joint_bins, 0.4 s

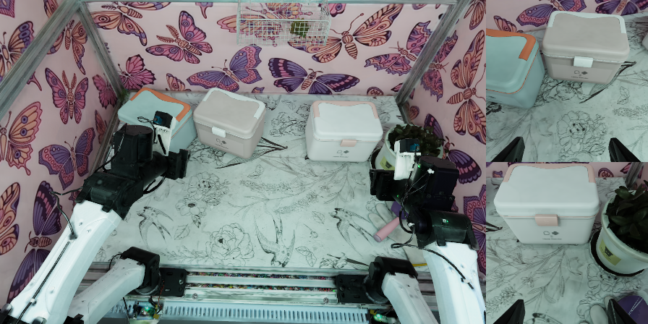R joints -6 34 38 -38 -5 -3, 242 -312 211, 82 0 -57, 1 -100 0, 70. L joints -15 46 48 -37 0 1, 270 230 249, 79 -22 -57, -27 -96 0, 69. Camera -161 37 842, 56 3 -83, 4 -100 -1

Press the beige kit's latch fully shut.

128 128 128 128 128 128 184 128 128 128 128 128 128 184
